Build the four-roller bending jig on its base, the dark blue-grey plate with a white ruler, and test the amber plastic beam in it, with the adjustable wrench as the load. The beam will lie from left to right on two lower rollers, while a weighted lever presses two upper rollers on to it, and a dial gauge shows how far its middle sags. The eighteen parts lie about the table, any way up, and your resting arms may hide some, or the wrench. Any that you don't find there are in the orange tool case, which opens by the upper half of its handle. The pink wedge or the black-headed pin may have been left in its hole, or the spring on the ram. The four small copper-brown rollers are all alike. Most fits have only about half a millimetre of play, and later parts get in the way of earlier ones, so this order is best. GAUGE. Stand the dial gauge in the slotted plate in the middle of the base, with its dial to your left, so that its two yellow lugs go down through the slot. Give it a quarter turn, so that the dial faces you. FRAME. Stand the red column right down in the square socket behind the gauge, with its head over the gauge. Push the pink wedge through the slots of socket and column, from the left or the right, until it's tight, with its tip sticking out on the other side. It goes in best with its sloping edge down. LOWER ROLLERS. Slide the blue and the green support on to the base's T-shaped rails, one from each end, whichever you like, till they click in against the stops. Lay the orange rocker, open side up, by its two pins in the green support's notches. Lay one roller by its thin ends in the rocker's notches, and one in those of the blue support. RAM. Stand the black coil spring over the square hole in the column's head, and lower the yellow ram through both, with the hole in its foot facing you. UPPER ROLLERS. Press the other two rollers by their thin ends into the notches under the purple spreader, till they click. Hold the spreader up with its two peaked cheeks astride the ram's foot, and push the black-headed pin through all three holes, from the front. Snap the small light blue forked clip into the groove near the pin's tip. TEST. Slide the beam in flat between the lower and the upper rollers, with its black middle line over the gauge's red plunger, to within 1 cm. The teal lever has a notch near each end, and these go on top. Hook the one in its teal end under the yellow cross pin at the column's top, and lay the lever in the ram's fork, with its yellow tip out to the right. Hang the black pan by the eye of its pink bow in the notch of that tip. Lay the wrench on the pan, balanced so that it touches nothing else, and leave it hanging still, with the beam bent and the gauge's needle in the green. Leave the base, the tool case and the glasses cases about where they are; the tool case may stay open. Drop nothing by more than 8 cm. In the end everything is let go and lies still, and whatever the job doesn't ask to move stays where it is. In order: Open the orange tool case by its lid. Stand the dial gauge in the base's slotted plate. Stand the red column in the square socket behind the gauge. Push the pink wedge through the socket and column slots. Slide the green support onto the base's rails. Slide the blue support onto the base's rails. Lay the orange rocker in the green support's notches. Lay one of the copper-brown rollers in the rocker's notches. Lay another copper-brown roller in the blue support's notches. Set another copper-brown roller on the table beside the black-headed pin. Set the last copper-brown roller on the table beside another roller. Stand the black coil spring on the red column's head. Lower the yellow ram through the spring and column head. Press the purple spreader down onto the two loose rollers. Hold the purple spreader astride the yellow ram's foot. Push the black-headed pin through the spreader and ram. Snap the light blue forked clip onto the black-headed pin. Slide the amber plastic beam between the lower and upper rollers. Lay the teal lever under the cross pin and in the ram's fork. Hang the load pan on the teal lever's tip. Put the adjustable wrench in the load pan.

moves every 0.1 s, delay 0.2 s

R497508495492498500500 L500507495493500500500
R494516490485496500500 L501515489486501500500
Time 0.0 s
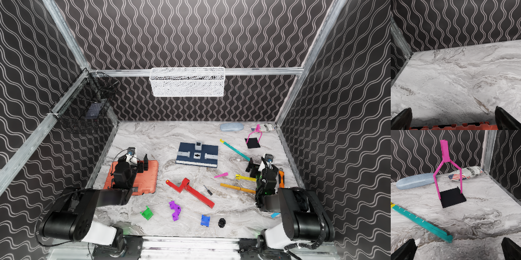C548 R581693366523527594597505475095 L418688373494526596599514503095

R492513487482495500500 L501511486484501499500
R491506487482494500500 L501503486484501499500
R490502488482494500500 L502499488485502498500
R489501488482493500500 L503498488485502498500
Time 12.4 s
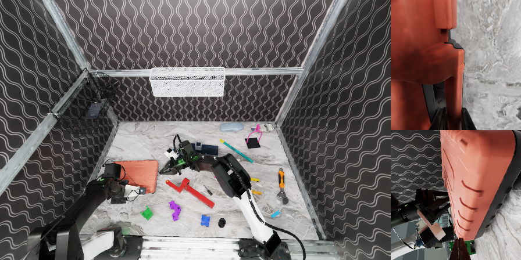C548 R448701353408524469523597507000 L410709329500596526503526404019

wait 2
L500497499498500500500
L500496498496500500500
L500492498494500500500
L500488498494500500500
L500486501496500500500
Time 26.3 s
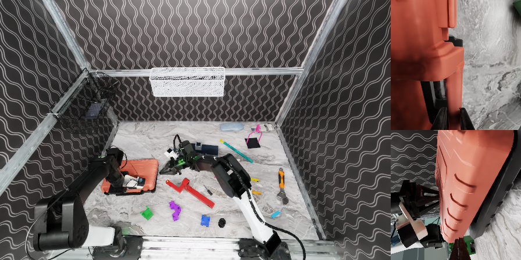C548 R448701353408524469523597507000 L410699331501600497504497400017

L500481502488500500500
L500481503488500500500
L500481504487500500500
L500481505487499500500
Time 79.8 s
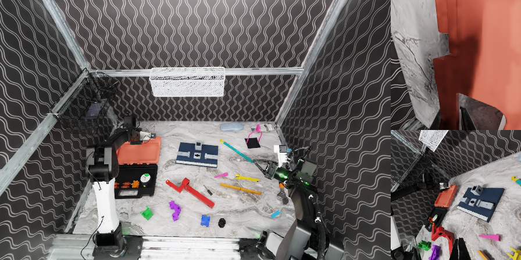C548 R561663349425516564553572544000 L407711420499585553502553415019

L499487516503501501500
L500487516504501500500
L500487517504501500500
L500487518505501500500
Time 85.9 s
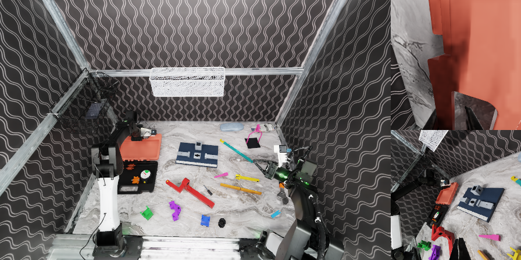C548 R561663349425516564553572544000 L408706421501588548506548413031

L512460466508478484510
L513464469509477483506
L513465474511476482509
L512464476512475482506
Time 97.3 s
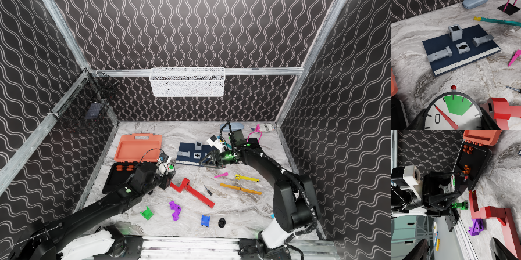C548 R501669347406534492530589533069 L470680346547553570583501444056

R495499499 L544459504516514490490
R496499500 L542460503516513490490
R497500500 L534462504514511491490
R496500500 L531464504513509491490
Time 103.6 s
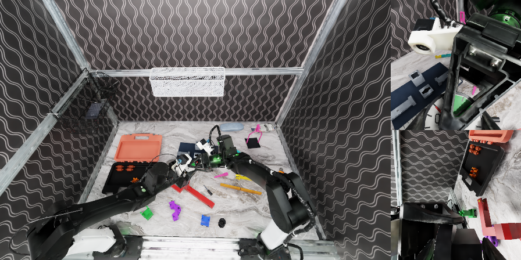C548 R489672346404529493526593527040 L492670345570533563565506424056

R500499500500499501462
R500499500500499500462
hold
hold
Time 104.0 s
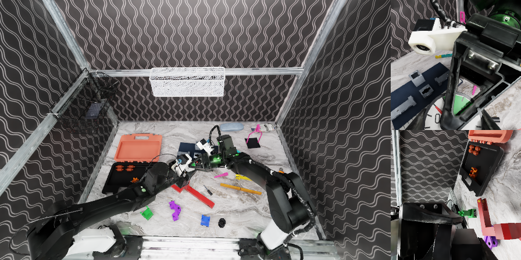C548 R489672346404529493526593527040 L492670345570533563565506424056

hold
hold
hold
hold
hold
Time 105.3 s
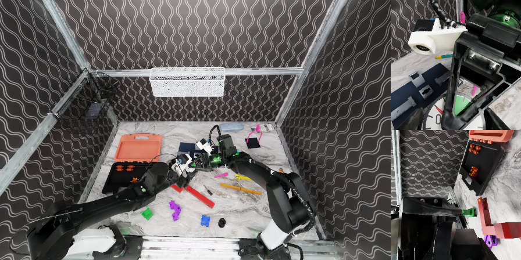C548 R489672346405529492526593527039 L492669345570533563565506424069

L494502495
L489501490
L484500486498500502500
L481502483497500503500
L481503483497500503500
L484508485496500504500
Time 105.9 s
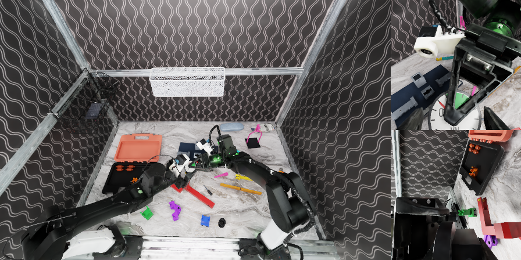C548 R489672346405529492526593527039 L489665342571530564565506424069

L486512488496500504500
R500504504501503497490 L481512495496496505500
R501508508502505494490 L475512499496493505500
R503512513503508489490 L463506503497488504500
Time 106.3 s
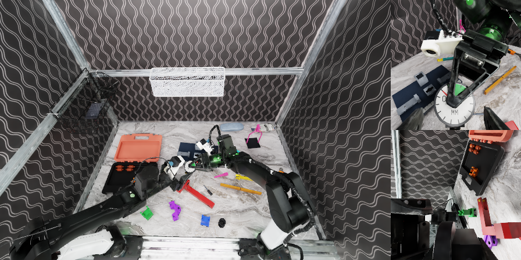C548 R489672346405529492526593528039 L486663339571530564565506424069

R504516517503511486490 L455504505498485503500
R504519517503511484490 L453504506497484503500
R505521517503511483490 L452505506497483503500
R505521517503511482490 L451508506497483503500
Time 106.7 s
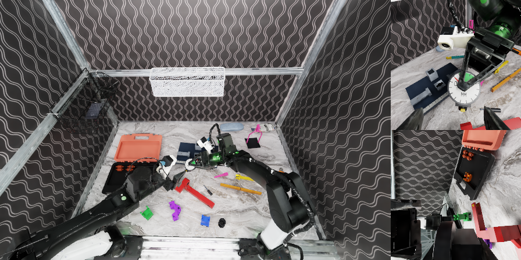C548 R489673351407538501536589528039 L474659341563527573574508433069

R506521518504512481490 L449509506497482502500
R506518512503509485490 L462512504496486502500
R507518513503509485490 L463512504497487502500
R507519514503510484490 L461513505497486502500
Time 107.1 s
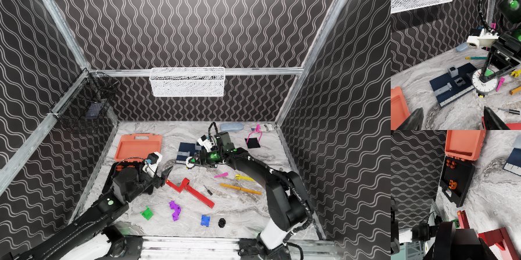C548 R490677355413549510550583527039 L461656343551524582583509445069

R507519517504511483490 L452512506498483501500
R506515512503509486490 L465511503498488501500
R507515513503509486490 L465512503498488500500
R508516515503511484490 L462515505498487500500
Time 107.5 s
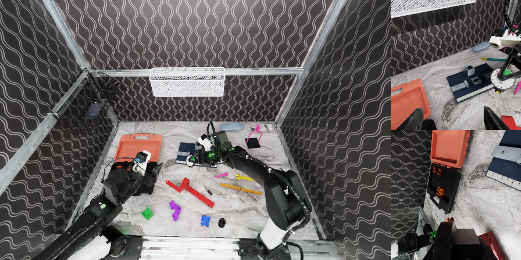C548 R491680359420558518560576525039 L449655346540522589590509458069

R508516518504512483490 L456515506498485500500
R509518519504513481490 L455515505499485499500
R510519521504514480490 L457515505500486499500
R511518519503513482490 L465515504500489499500
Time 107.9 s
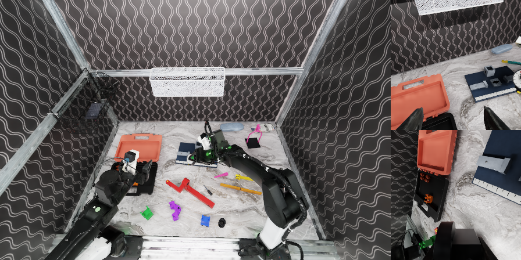C548 R491682364430566526571566523039 L435657348523520595596508475069

R512519520504515480490 L470514504500491499500
R514520522504516478490 L473511504501492499500
R514520525505518476490 L477513503500493500500
R515521526506519474490 L483513502499494500500
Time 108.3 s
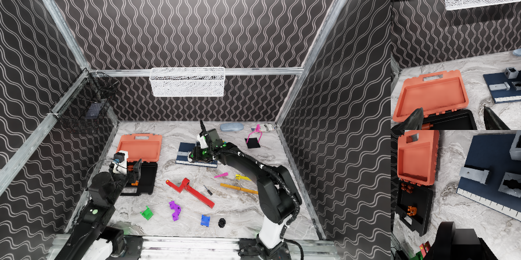C548 R492686370444575535583554517039 L424660350511519598599507487069

R518521525506519474490 L492510500
R519521525506520473490 L496508500
R521520525506520473490 L498508500
R521518524506520473490 L498508500
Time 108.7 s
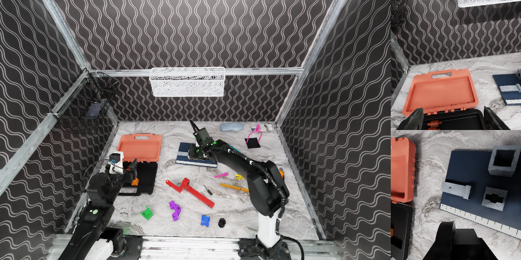C548 R491691377462582544592538509039 L421661350508518598599507490069

R521517522506518474490 L498508500
R520515520506517475490 L498509500
R519515516505515479490 L498508500
R517513513505513482490 L499505500
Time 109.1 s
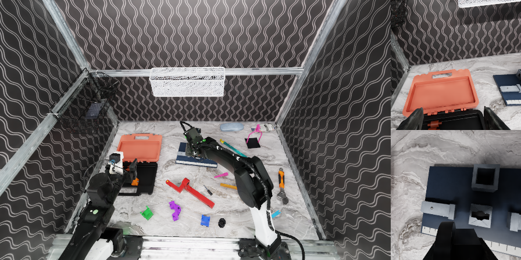C548 R492696385485584552598519498039 L421661350508518598599507490069

R517510507504510485490 L499502500
R516509504503508488490
R514508502503506490490
R513508502503505492490
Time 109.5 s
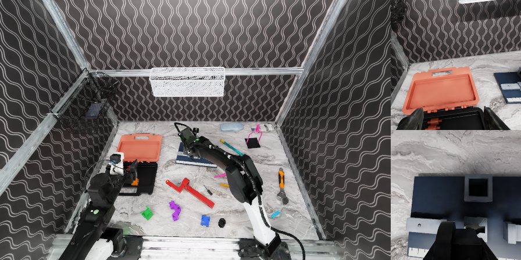C548 R493700388496584554599510491039 L421662350508519598599507491069

R511509502503505492490
R511510501502504493490
R511512500502504493490
R511510500502504493490
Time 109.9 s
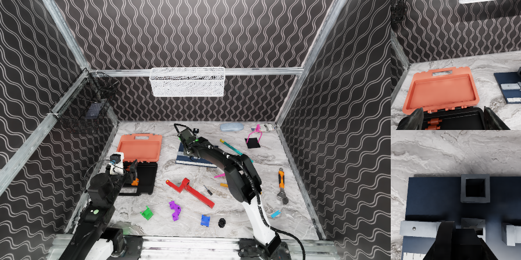C548 R493701388498584554599509490039 L421662350508519598599507491069

R511508499502504493490
R512508498501503493490
R512508498501503493490
R512508498501503493490
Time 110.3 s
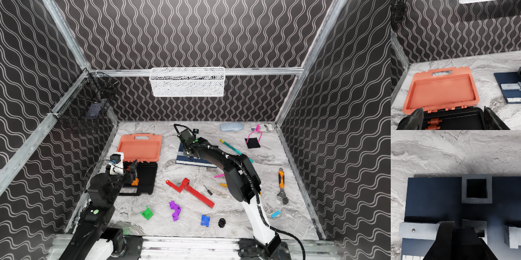C548 R493702389498584555599509490039 L421662350508519598599507491069

R512508498501503493490
R511507498501503493490
R509506499501503494490
R506503499501502496490
R505502499
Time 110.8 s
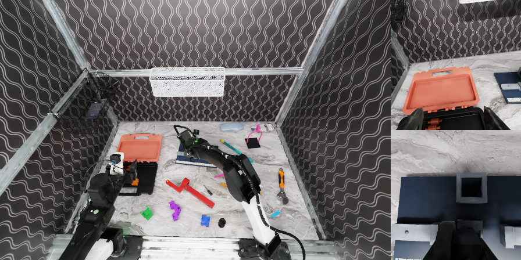C548 R495703388503583555599504488039 L421662350508519598599507491069

R503500499
hold
hold
hold
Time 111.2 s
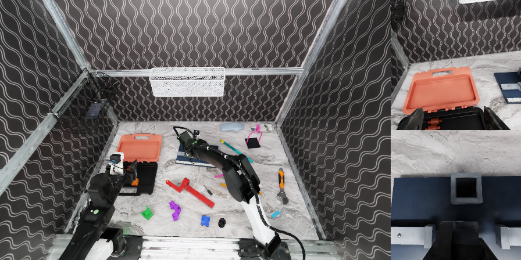C548 R496704388505583556599503487039 L421662350508519598599507491069

R500500499
R500501500499500501490
R501502501
R501504502
R501504502
R501506503
R501506503
R501507503
R501507503
R500507503
R500507502
R500507502
R500507502
R500506501
R500504501
hold
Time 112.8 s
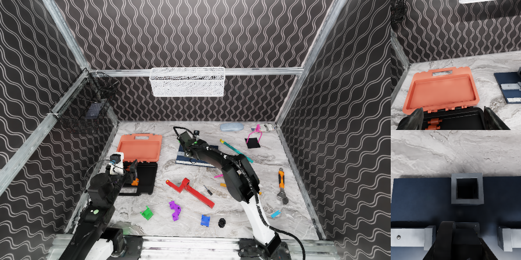C548 R496705389505583556599503487039 L421662350508519598599507491069

hold
hold
R498498501500493503490
R495497502501487504490
R495498500501481504490
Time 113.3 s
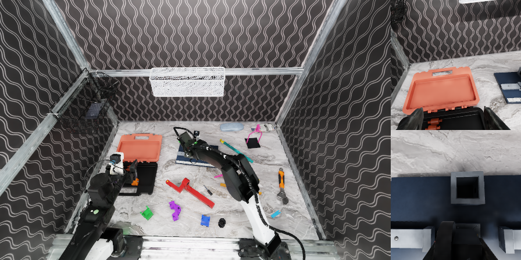C548 R496706389504583556599503488039 L421662350508519598599507491069

R495497499502477502490
R495497499502475501490
R495498498502474500490
R495498498502474500490
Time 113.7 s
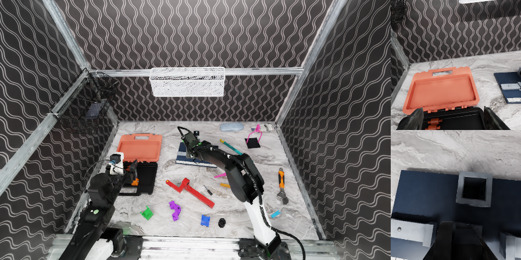C548 R495706389492583556600506505039 L421662350508519598599507491069

R495498498502473500490
R496498498502473500490
R496498497502473500490
R496498497502473500490
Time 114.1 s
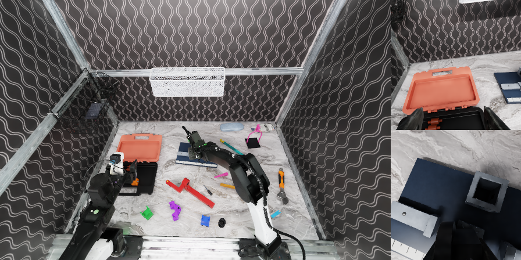C548 R495706388477583551595507531039 L421662350508519598599507491069

R496499496502473499490
R497499496503473499490
R497500496503474499490
R497500496503474500490
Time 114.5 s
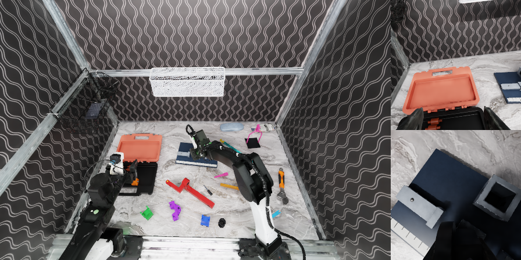C548 R495706388467583545586507550039 L421662350508520598599507491069

R498500495502473500490
R498500495502473500490
R499500495502473499490
R498500495502474499490
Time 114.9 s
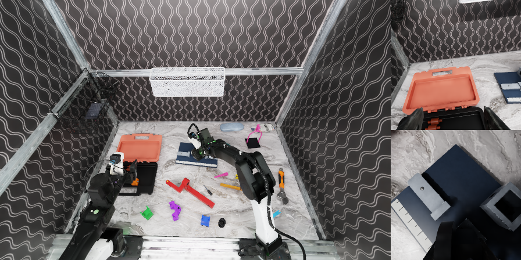C548 R495705387457582538572507569039 L421662350508520598599507491069

R498500495501474499490
R499501495501474499490
R500501495501473498490
R500501494501473499490
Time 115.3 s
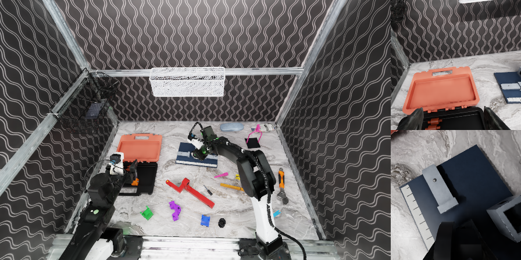C548 R495705386448581526552506585039 L421662350508520598599507491069

R500501494501473499490
R501501494501473499490
R501500494501474499490
R500500497502477500490
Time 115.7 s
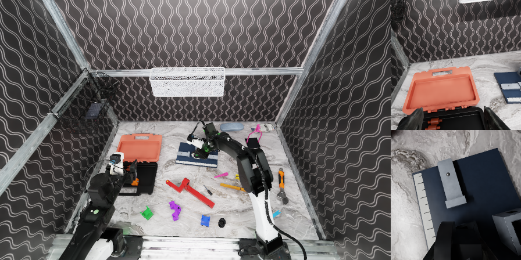C548 R495705386444582513531506595039 L421662350508520598599507491069

R500499500503481500490
R499499501503486500490
R499499501502491500490
R499499501502494501490
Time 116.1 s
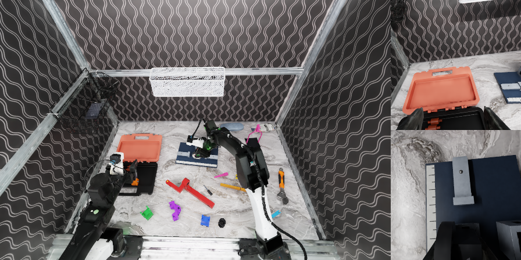C548 R495705385442582505516506598039 L421662350508520598599507491069

R498499501502496501490
R498499501502497501490
R498499501502497501490
R498499501502497501490
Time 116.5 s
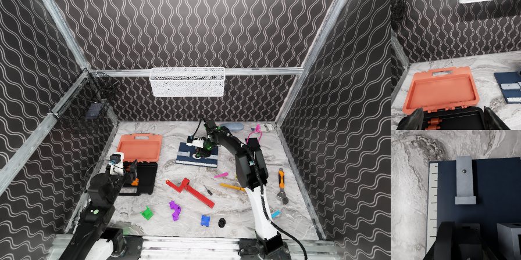C548 R495705385442582504514505599039 L421662350508520598599507491069

R498499502
R498499501
R498499501
R498499502
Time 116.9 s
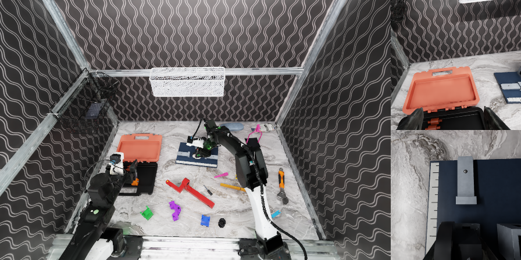C548 R495705385442582503512505599039 L421662350508520598599507491069

R498499502
R499499502
R498499502
R498499501
R499499501
R499499501
R499499501
R499499502
R499499501
R499500501
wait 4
R500499500
R500499498
R500499498500500500531
R501499499500500500531
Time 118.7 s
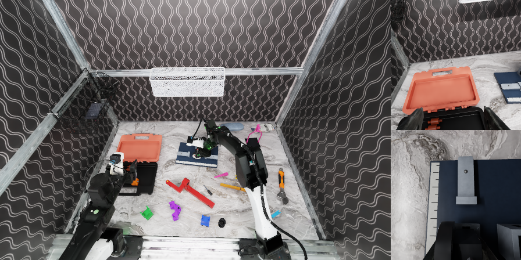C548 R495705385442581503512505599039 L421662350508520598599507491069

R502499499500501499528
R505501492495503497500
R506503488492504496500
R507504487491504496500
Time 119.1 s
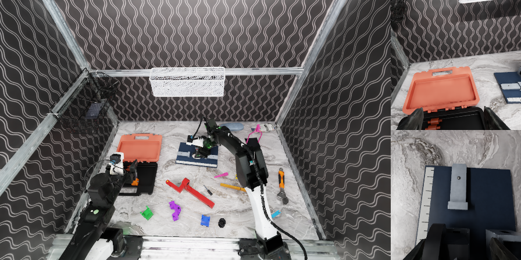C548 R494704389439579508508497600069 L421662350508520598599507491069

R506503488491504497500
R506500489493503497500
R506497491495502498500
R507489494497501498500
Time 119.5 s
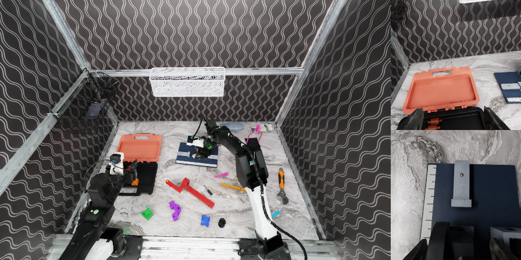C548 R495705386441580505510502599069 L421662350508520598599507491069

R509482495
R511472498499501499500
R512462501
R509452498502504497500
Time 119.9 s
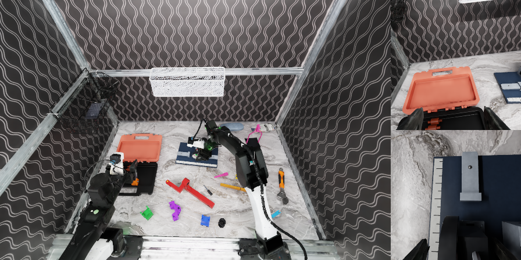C548 R497706383443582499511509599069 L421662350508520598599507491069

R505449493503507495500
R496452480502510491493
R487456471501512488493
R483466468500512488495
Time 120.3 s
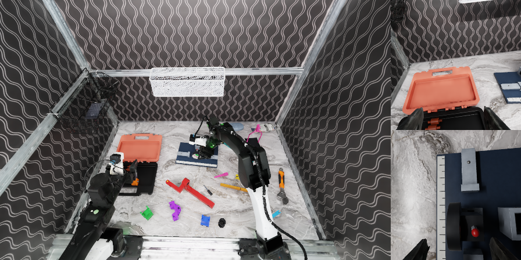C548 R500697382448585502518508598066 L421662350508520598599507491069

R483477464498513487493
R487484464497514486494
R489485463496515486500
R494485475499512490500
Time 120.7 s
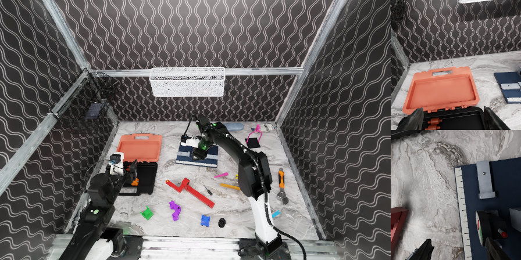C548 R492691371459591504527508596057 L421662350508520598599507491069

R493484474499512490493
R491484472500512490493
R487484467499513488500
R481483462500512488500
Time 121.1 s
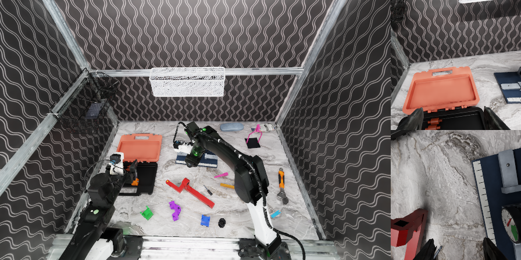C548 R488691361471596503538509592050 L421662350508520598599507491069

R479483463500513488500
R482488466500513488500
R485496468499513488500
R487505471497512487500
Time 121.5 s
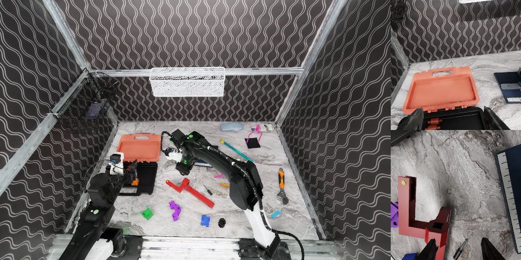C548 R479687348482598503546505589050 L421662350508520598599507491069

R489508474497510488500
R493506482498508491500
R495503486499507493500
R495501490500505495500
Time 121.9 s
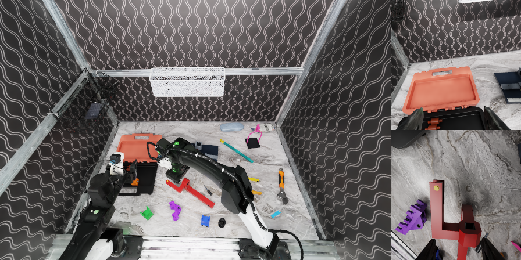C548 R474689338493600500553504585050 L421662350508520598599507491069

R493501492501504496500
R493503492501502496500
R494503492501502496500
R495501495501501497500
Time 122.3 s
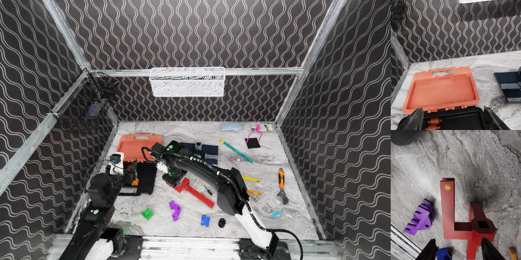C548 R472690335496600499557503582050 L421662350508520598599507491069

R495501496
R494501497
R493501497
R494501498
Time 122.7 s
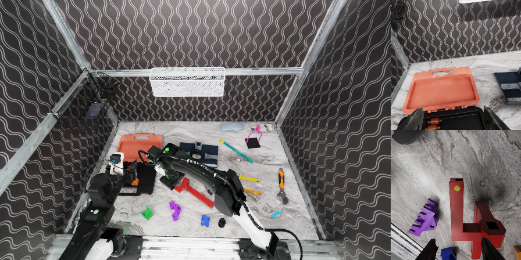C548 R471690333498600499558502581050 L421662350508520598599507491069

R496500499
R498500500
R498499501
R498499501
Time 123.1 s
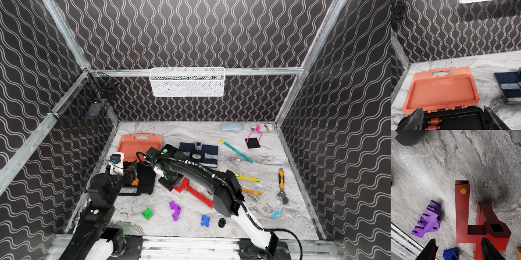C548 R470691332498600499558502581050 L421662350508520598599507491069

hold
hold
hold
hold
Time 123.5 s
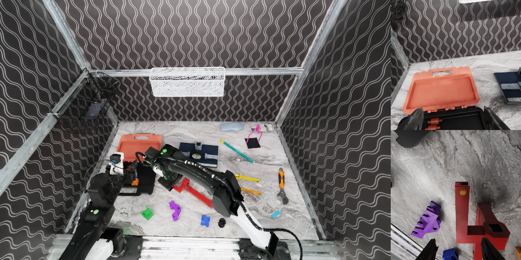C548 R469691333499600500558501582050 L421662350508520598599507491070

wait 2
R500502502
R501505504
R501505504
R502508505
R502511505
R502511505
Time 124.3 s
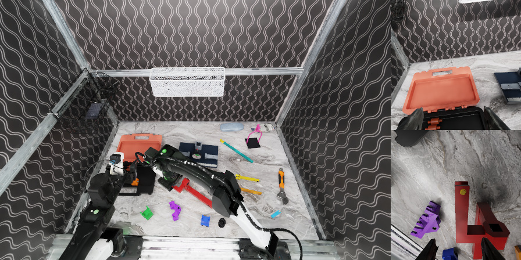C548 R469691333499600500558500582050 L421662350508520598599507491070

R501510504
R500509505
R500509504
R500507505
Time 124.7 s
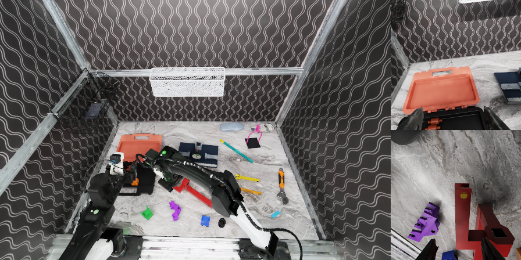C548 R470694332501600499558500582050 L421662350508520598599507491070

R500507505
R501506504
R500506504
R500505505
